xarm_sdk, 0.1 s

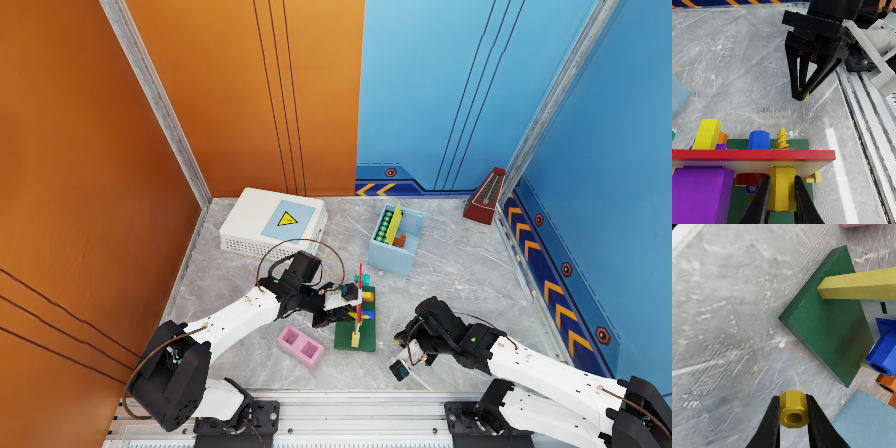R 165 -108 77, 31 48 -82, 60 57 56, 21. L 204 30 144, -5 -81 -59, -100 7 0, 18. Camera -127 61 900, 64 0 -77, 0 -100 0
right.set_servo_cartesian([165.2, -107.6, 77.1, 145.7, -6.5, 138.0])
right.set_gripper_position(193)
left.set_servo_cartesian([204.4, 29.8, 144.1, -179.9, -54.2, -94.0])
left.set_gripper_position(166)

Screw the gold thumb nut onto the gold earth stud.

right.set_servo_cartesian([176.6, -89.6, 101.9, 131.4, -3.5, 148.8])
right.set_gripper_position(0)
left.set_servo_cartesian([204.4, 29.9, 144.3, -179.9, -54.2, -94.0])
left.set_gripper_position(0)
